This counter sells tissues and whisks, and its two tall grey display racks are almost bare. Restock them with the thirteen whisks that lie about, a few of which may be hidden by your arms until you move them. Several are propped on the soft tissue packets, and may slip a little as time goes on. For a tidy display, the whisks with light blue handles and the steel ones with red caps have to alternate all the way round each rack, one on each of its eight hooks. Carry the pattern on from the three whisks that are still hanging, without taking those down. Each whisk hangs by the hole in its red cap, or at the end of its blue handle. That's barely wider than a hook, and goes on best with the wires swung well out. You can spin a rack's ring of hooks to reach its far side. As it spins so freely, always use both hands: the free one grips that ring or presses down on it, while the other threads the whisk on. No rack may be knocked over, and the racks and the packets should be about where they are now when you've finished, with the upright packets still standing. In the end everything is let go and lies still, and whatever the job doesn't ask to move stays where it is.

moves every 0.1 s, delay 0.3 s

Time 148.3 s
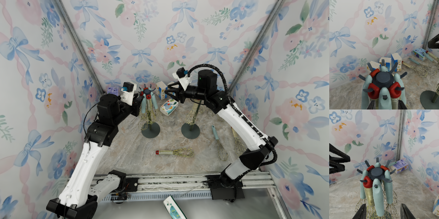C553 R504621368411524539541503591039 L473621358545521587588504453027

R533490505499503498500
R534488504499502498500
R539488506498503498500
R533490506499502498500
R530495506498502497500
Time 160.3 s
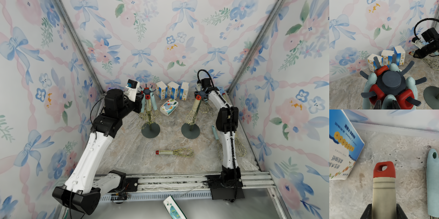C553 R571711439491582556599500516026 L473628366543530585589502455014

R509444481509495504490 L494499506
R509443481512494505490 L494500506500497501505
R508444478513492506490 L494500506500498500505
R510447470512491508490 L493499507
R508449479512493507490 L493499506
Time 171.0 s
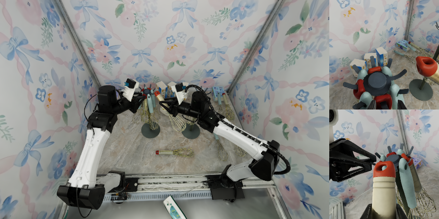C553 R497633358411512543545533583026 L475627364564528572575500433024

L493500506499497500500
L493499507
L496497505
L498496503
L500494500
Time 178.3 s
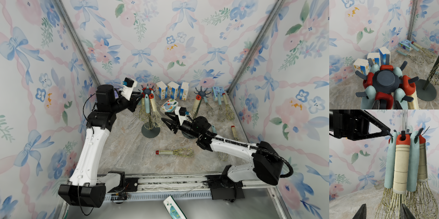C553 R500652348410493544543506590039 L473627365562528573576501435018

R509522483495491480500 L501482477503499499508
R511522482495491479500 L510490476499499499508
R512520482495491479500 L524496483496499499505
R513518482495491480500 L532497490495498499500
R513518483495492482500 L534497499495496499500
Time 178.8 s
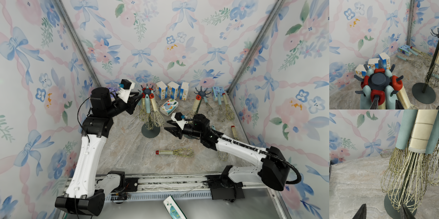C553 R504665343409522534535501594039 L472621359563522575576505435021

R511513486496494486500 L520499507495493500500
R510512486496494487500 L520500511495491500500
R510512486496493486500 L523499511496491500500
R510513486496493485500 L533497507496494499500
R508511488497494488500 L522497509497493499500
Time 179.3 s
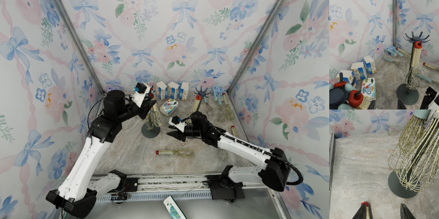C553 R507673339414545524526497597039 L489619351569523568569504428026

R509516486496494487500 L522496511498492499500
R510518485495494485500 L526493510498492498500
R510517486495493484500 L535491508499494498500
R508513489496495487500 L526492509499494497500
R509514487496495486500 L524492511499493497500
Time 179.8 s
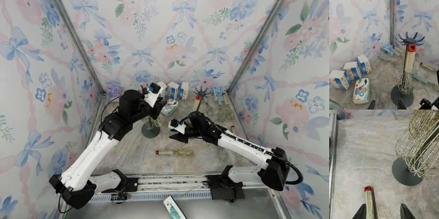C553 R511678335421558518519496598039 L503620350569527567569503427026

R510516485496494485500 L528491510499493497500
R510517483496493483500 L537489509500494497500
R509513485496494486500 L529493510499495497500
R510518485496494485500 L527497516499494498500
R511523484496494483500 L529498519499494498500
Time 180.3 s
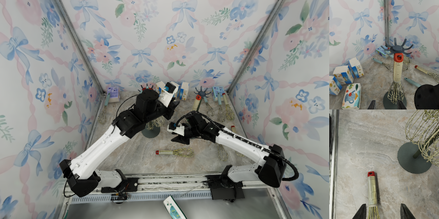C553 R513682333429569512514496599039 L516619349570528565568502427026

R511527484495493482500 L534497520500494497500
R509533486496494485500 L529502520500495497500
R507533490497496489500 L519503521499495498500
R505532492498497492500 L511500521500494497500
R503530492498498494500 L508495519501495496500
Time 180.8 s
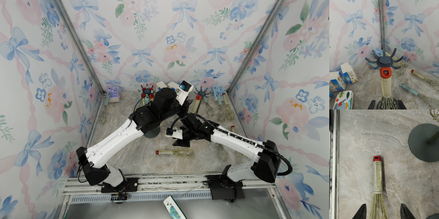C553 R516691330443582505505498600039 L532620352571529564567501426026

R501524494498498496500 L505496517501495497500
R500519495499498497500 L503496515500495497500
R499516495 L501496514500495498500
R500515495 L499496513500495498500
R500515494498499498500 L499497512500495498500
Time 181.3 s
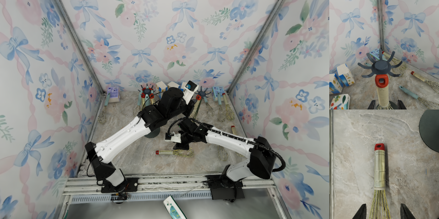C553 R517701329449586502503499600039 L537622355571529564567501426026

R501514494498499498500 L499498512500495498500
R501514494498499498500 L499498512500495498500
R501513494498499498500 L499498511500496498500
R501510494498499498500 L498498509500497499500
R501508493498499498500 L498498505
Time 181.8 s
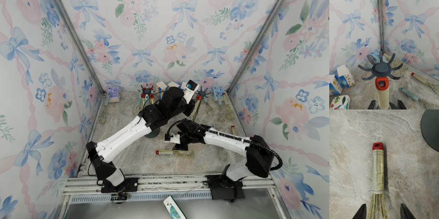C553 R516705329449586503503498600039 L538622355571529565567501426026

R502506493497499498500 L499499501
R503506492497499497500
R503506492497499497500
R503506492497499497500
R503506492497499497500
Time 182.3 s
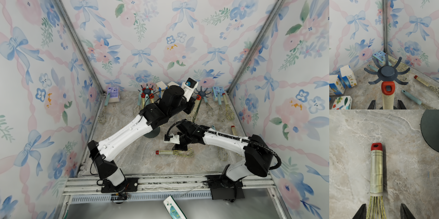C553 R516707330448585503503498600039 L537621358569527567570500429026

R504505493497499497500
R504504495498500498500
R503502497
R501501498
hold
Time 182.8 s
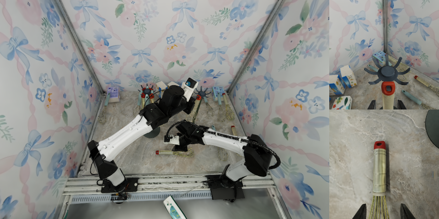C553 R516708328450587502502499600039 L537621358569527567570500429026

R499498500
R499498501
R499498501
R499498501
R499498501
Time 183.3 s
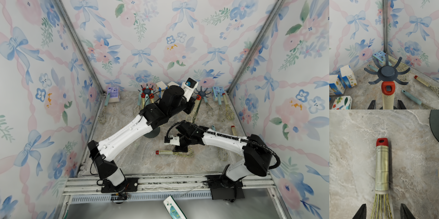C553 R517709327451587501501500600039 L537621358569527567570500429026

R499498501
R499498501
R499498501
R489509500500500499500 L506496504
R479521500 L512494509501499498500
R479521501501501498500 L512494509
R477523505 L512501509500500500500
R476518508503503501500 L509504507
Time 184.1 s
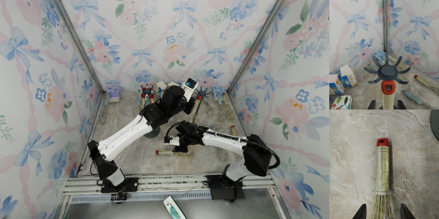C553 R516710327452588500501501600039 L537621359569527567570500429026

R475518508503502501500 L508503506499500500500
R478514508503502501500 L507502505
R481510509503502502500 L507503505499500501500
R484507510503502503500 L507504505
R486508509503501503500 L507506505
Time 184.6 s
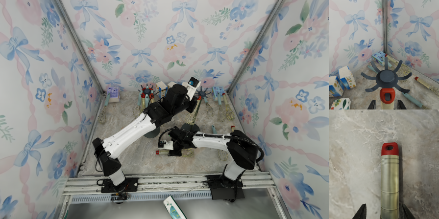C553 R509721324456590498501503600039 L540622361569528567570500429026

R489507508502501502500 L506506505
R490506507502500502500 L506507505499500501500
R491506506 L507508505499500502500
R491507505 L507509506
R491508505 L507509506498500502500
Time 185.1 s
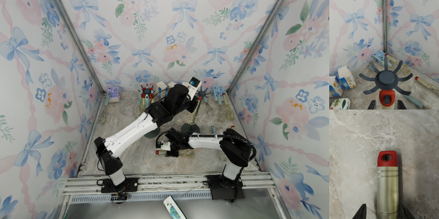C553 R506725325456590499502502600039 L541623362568529567570500429026

R492508504 L506507505
R493505505 L505504504
R495503504 L503503503
R496502504 L503502503
R496502504 L503501503
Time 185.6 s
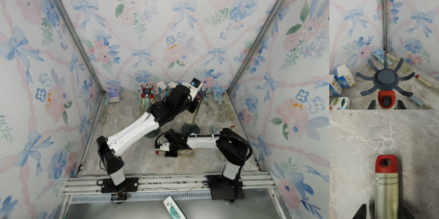C553 R505727326455589500502501600039 L543626363568530567570500429026

R496502503 L503501503
R497502503 L503501503
R497500502 L502502503
R497499502 L501503502
R498498502 L500503501
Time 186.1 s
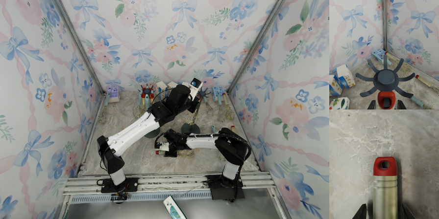C553 R504728326455589500502501600039 L543626363568530567570500429026

R499499501
hold
hold
hold
R501500500500500500461 L499499500500499500475
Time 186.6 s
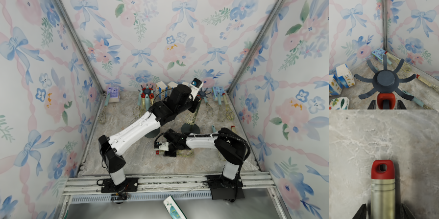C553 R503728327454589501502500600039 L544626364568531567570500429026

R500500500500500500461 L499500501500499500475
R501500500500500500475 L500499500501500500491
R501500500500500500475
R501500500500500500475
hold
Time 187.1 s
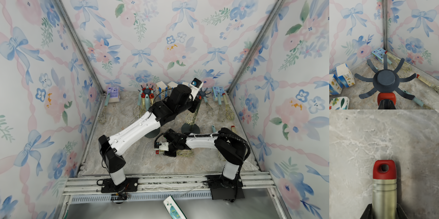C553 R503728327454589501502500600026 L544627364567532567570500429006

R502485499
R504470498
R504468498
R504456498
R504450499
R506446497
R506457497
R511459496500501501490
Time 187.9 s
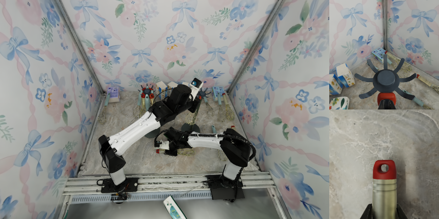C553 R504721326455589501502501600026 L544627364567532567570500429005

R517460494500503501490
R520453495500504502490
R514457497501503504490
R517457498501505506490
R524461498501507507490
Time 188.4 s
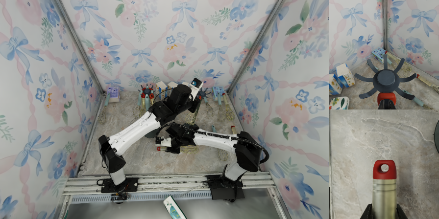C553 R506708325454589501502500600026 L544627364567532567570500429005

R530459496500508508490
R525467496500506507490
R526472493499506508490
R529475492498507508490
R535472491498509510490
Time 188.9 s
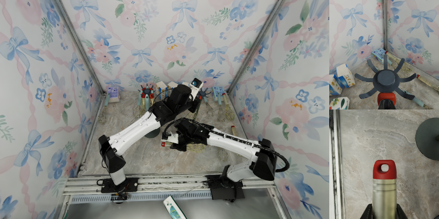C553 R513690325447584508509497600026 L544627364568531567570500429005

R526474492499507509490
R525473493499506510490
R526475494498506509490
R532472495498508510490
R525476494498506509490
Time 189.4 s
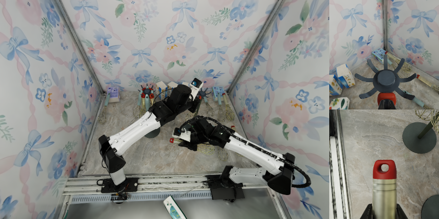C553 R523680324440578514519496598026 L544627364568531567570500429005

R524475494499505510490
R525474497498505510490
R529468500499507512490
R521470498501504510490
R519466499503502511490
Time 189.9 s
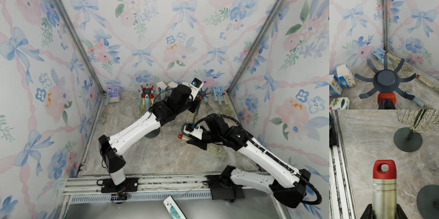C553 R533671324433572521528499596026 L544627364568531567570500429005

R521465501503501512490
R527461505503504513490
R518467500503501511490
R515466498504499511490
R517467501504499511490
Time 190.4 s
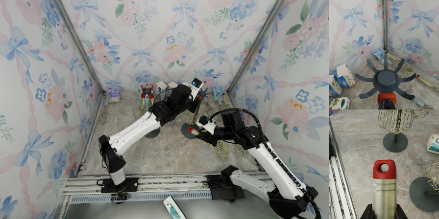C553 R545661329429564530543504590026 L544627364568531567570501429005

R523463507504502512490
R515469503504499510490
R512472503503497511490
R513471504502498511490
R519465509503501513490
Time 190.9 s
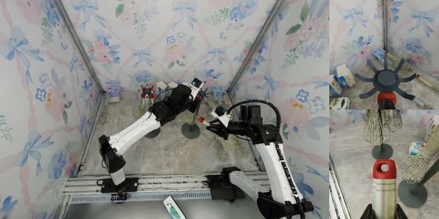C553 R556649335427555541552506585026 L544627364568531567570501429005

R512470505504499510490
R511472504504499511490
R512469505504500512490
R518463511505503513490
R512470508504501511490
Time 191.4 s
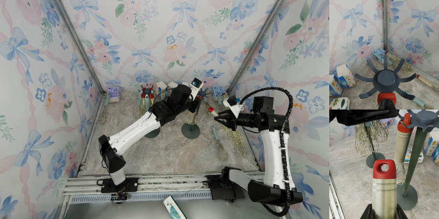C553 R565641342425548545557511582026 L544627364568531567570501429006

R506473508503501511490
R502475509503501511490
R503474512503502511490
R504475513504503510490
R503478510504502509490
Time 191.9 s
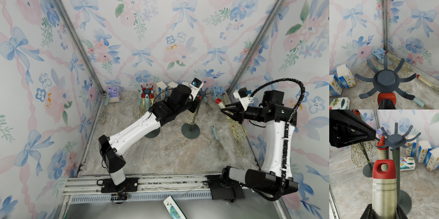C553 R572633349423540551560515579026 L544627364568531567570501429006

R497484506504501507490
R493488503503500505490
R490493502503499504490
R488495499503498503490
R488496498503499502490
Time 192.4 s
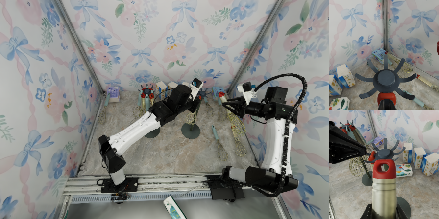C553 R573628355423533555562519576026 L544627364568531567570501429006

R489496499503499501490
R491496499
R494496499
R497496498
R498496497
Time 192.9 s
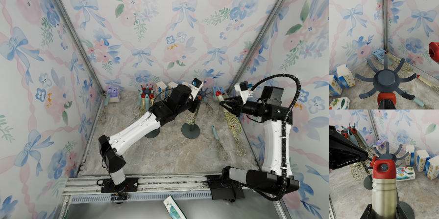C553 R569629356422531554561521577026 L544627364568531567570501429006

R497496496
R497496495
R497496495
R499497497
hold
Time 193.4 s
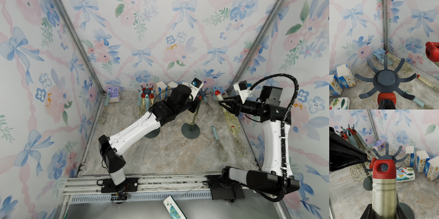C553 R569629357422531554561521576026 L544627364568531567570501429006

hold
hold
R496507497498498501490
R491513494496497501490
R489516496495496502490
R490512500495496501490
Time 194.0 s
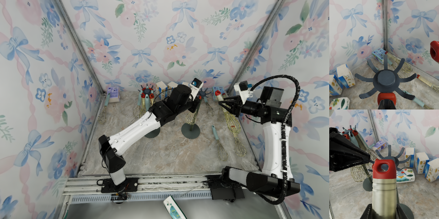C553 R568627355422530555561519577026 L544627364568531567570501429006

R493508503496497501490
R495508505496497501490
R496509507496498501490
R496510507496498501490
R497508505496498501490
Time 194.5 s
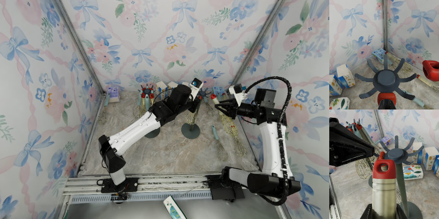C553 R565633355419532549557525578026 L544627364568531567570501429006

R497508505496498501490
R497508505496498501490
R496509505496498501490
R496508504496498501490
R497506503497499501490
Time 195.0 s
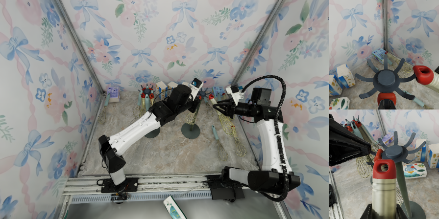C553 R563636356417533546555528579026 L544627364568531567570501429006

R498503502
R499502501
hold
R500502501
hold
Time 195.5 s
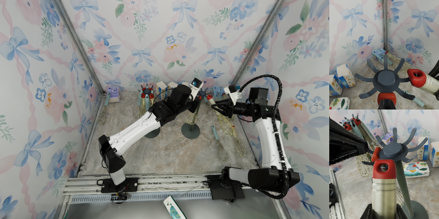C553 R562637357417534544554530579026 L544627364568531567570501429006

hold
hold
hold
hold
R499502501504502501490
R498503502509504502490
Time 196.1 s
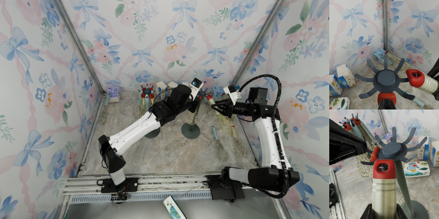C553 R562638358416534543553531579026 L544627364568531567570501429006

R497504504515507503490
R498499506520509503490
R497500507520509506490
R496500509520508508490
R494500511519506511490 L499500502
R494500511518505514490 L499500502
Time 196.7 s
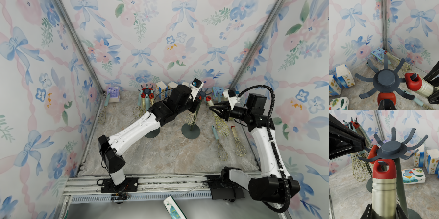C553 R561641358418524551556523580026 L544627363568531566569500428006

R494499511516503515490 L499500503
R494499510515503515490 L500500502
R496497507509502511515
R498494504506502507515
R501495502502502504513
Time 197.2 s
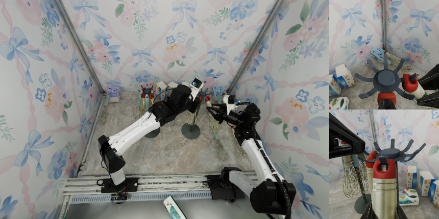C553 R559643360419502558558512581026 L544627363568532566570500428006

R502491500504503502500
R503493501503503502500
R503495501503503501500
R514496491502503501500
R524497481
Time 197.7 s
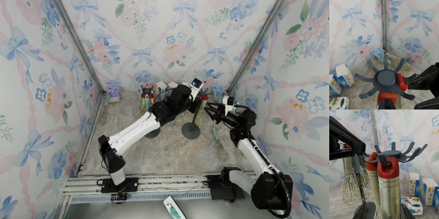C553 R557644362418492557556512582039 L544627363568532566570500428006

R523498481
R525504480497503497500
R526514480491504495500
R523518484489504495500
R517526489485506494500
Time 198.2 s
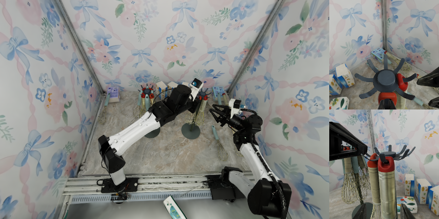C553 R563643357421489560559510580039 L544627363568532566570500428006

R513533496481507492500
R516535499479510490500 L500500501500499500514
R520537500477513488500 L500500501500499500509
R521540499477515488500 L500500501500499500506
R521542498476515487500 L500504500
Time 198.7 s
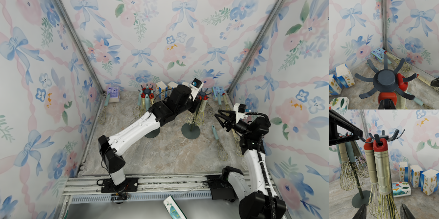C553 R571648353426502567567514573039 L544626363568531566570500428006

R521542497476516487500 L500506499
R522539496477516486500 L500506499
R522538496477516486500 L500506499
R522536495478515486500 L500506499
R521535495478514486500 L500505499
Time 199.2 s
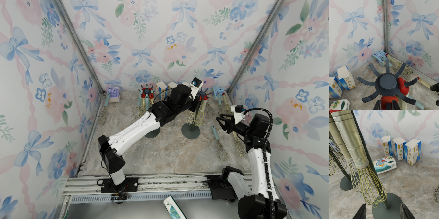C553 R578660354442530576581520555039 L544625364568529568571500429014

R522534495478515486500 L500504499
R522532495479515486500 L501503499
R523530495479515485500
R524529495479516486500 L505501497499502500500
R525527495480516486500 L508501495
